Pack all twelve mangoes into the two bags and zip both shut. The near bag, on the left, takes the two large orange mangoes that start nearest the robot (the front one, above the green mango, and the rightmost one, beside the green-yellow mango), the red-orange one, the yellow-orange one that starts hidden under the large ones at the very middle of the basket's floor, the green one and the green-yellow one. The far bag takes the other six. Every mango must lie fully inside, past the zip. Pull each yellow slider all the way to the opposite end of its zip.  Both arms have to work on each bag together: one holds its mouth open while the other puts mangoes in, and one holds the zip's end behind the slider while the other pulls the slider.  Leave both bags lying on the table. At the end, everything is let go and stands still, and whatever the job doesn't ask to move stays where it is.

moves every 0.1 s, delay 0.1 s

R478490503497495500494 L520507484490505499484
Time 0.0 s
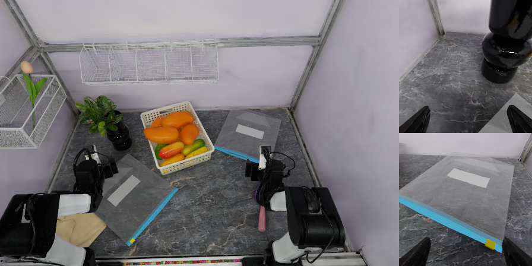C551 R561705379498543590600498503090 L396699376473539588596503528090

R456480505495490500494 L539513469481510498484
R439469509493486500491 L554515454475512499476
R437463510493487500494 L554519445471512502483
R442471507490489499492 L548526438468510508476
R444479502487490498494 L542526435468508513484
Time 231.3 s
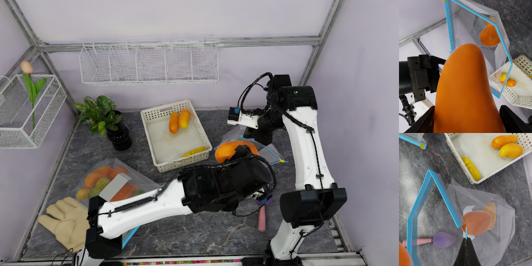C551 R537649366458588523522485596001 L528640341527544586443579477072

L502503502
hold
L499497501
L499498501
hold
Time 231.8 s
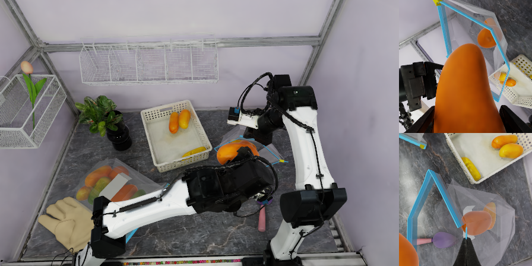C551 R537649366458588523522485596001 L529641341527544585442578478072

hold
L504507503500499501500
L508515507500497502500
L513522512500497502500
L515529516500498502500
L514531519
L515527521
L518527521
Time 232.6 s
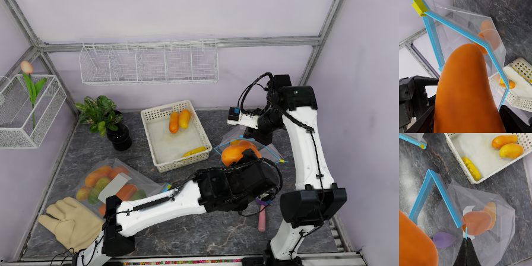C551 R537649366458588523522485596001 L533649345523545586440577477072

L521530520
L522533519
L522531518
L521526518
L521521518499502497500
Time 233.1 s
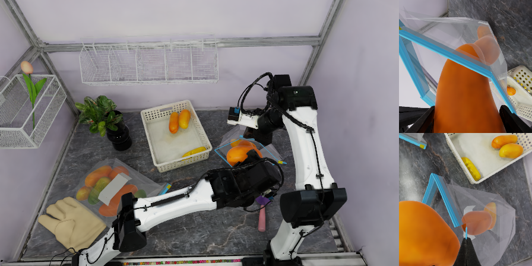C551 R537649366458588523522485596001 L539661352521545587438575476072

L519517516500502496500
L517515514499502497500
L512511509499502498514
L509506506499501498513
L505505503499501498508
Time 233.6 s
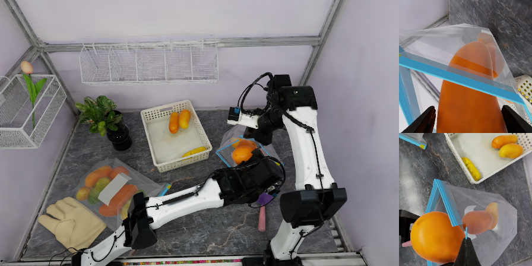C551 R537649366458588523522485596001 L543665356522544587440576477084

L504504503
L503506502
L503506502
L500501493
L497496483
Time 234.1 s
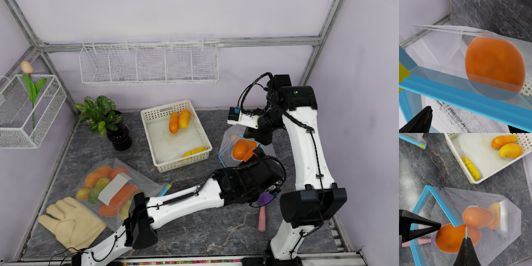C551 R537649366458588523522485596001 L544665357523544587441577477084

L489485475
L482465470
L475440466501500495500
L468426467502499493500
L462427470502498495500
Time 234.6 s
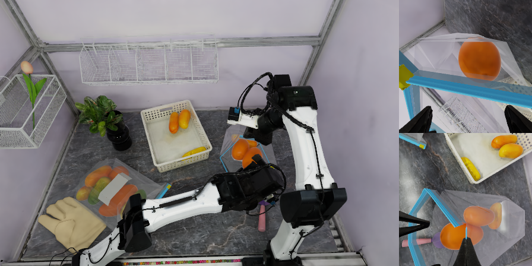C551 R537649366458588523522485596001 L540661348524546585439575477084

L459436472501498498500
R500497504503500499500 L459449468500497500500
R501494508507500499500 L459454463498497500500
R502491513510500498500 L445470478488495495495
R503489515512500497500 L429482496479492490495
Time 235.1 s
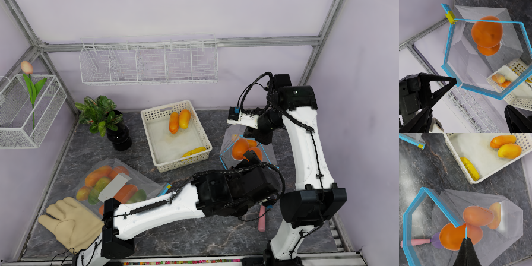C551 R537649367459587525522483596001 L530644337525548584441576475082

R504485516514500497500 L421496514471488486493
R504483515515500496500 L424504525466486483493
R503485511512500497500 L439517524464486481493
R503487506510499498500 L451531518463488482493
R502489502507499498500 L462538516462488481493
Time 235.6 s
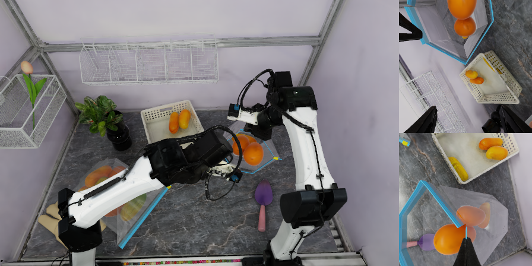C551 R538648372461586534522473594001 L501646350521571567464569438070

R501490501506499499500 L468537516463488480493
R501489500506499499500 L475534518464487478493
R502490500506499499500 L480533519466486477493
R501491500505499499500 L488536522467485476495
R501493499503500499500 L495544525466485476500
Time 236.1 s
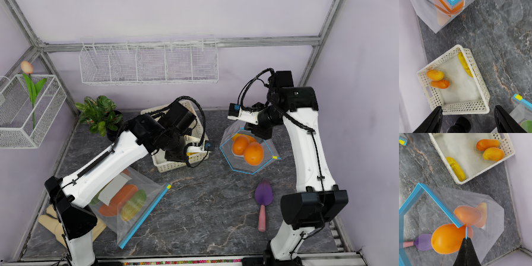C551 R538646372461584537521469593001 L486660364529587540496543410058

R500497500 L501553529465485476500
L504555531465485476500
L509553533467484475500
L513547535469484474500
L517538536473485474500
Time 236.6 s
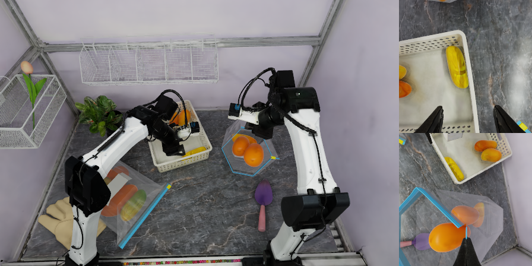C551 R538645372462584538521468593001 L482685381544589513526501403057

L518532535476485475500
L518527530479487477500
L518524526480488479500
L515511514486493485500
L512500504491497489500
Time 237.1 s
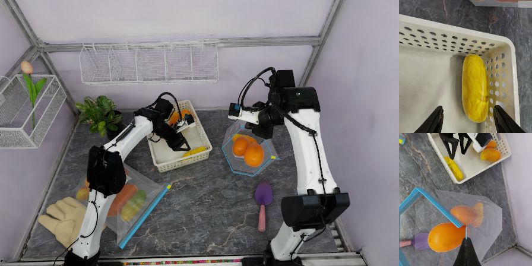C551 R538645372462584538521468592001 L485702396562578504541471413057

L509491495494499493500
L508487495497500494500
L506488496498501496500
L505489496498501496500
L504491495498501497500
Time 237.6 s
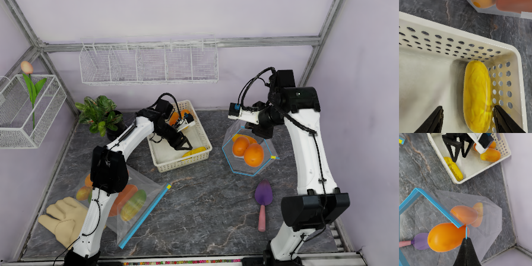C551 R538645372462584538521468592001 L487700397566575503540467415057

L502498494497501499500
L500501494
L500501496
L500501498
hold
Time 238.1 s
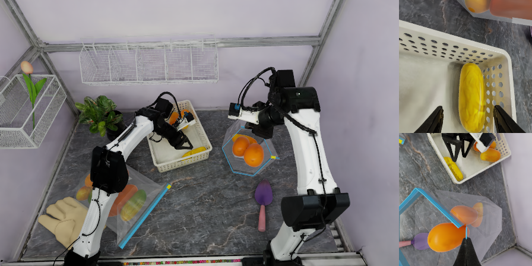C551 R538645372462584538521468592001 L487700395567574500540464415057

hold
hold
hold
hold
hold
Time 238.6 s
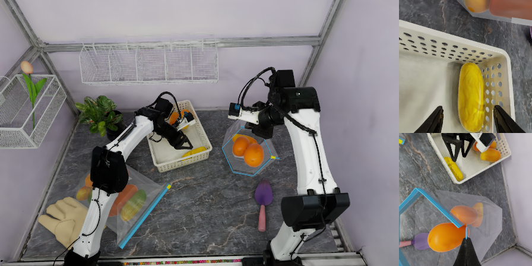C551 R538645372462584538521468592001 L487699395567574500540464415057

hold
L502504499505502503500
L505508497509505505500
L506512497512507507500
L509509496515509508500
L511503500515507506500
L512502503514505504500
L512502506511503502500
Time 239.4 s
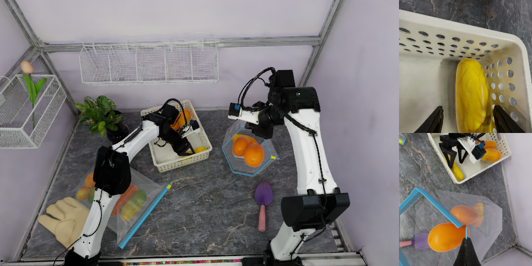C551 R538645372462584538521468592001 L491708392561579500535473410057

L512503507509502501500
L511504506507501501500
L509507505505501501500
L505508505504500502500
L502508506503500502500
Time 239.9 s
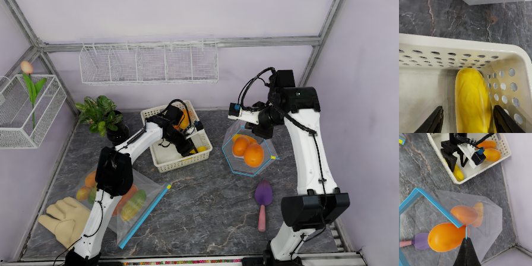C551 R538645372462584538521468592001 L494708394562579504533479408057

L499508510
L496508513
L493509515
L490510513
L489512509
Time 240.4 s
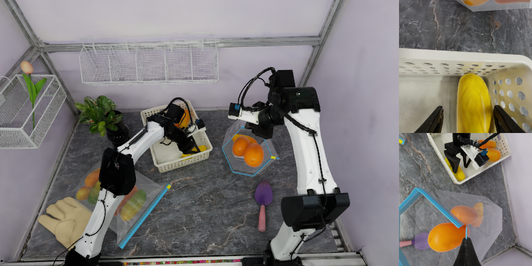C551 R538645372462584538521468592001 L496708398562578506533481407057

L489514503499500503500
L491517497499500503500
L493520493498500503500
L494520492499500503500
L496510496502500502500
